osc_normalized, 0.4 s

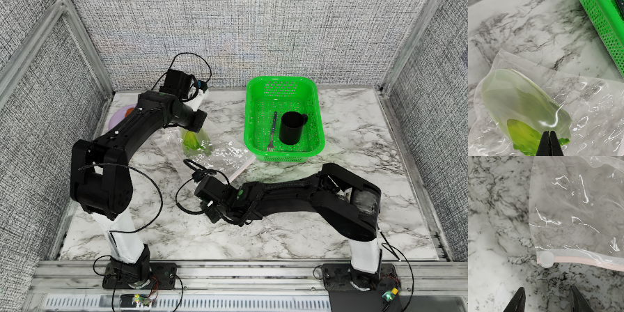R 213 116 42, 43 42 -80, 71 -71 1, 36. L 438 159 161, 48 -25 -84, -47 -88 0, 0. Camera -174 17 863, 56 3 -83, 1 -100 -3

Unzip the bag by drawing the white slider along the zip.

[0.017, 0.023, -0.063, 0.000, 0.000, 0.000, 0.21, 0.000, 0.000, 0.000, 0.000, 0.000, 0.000, 1.00]
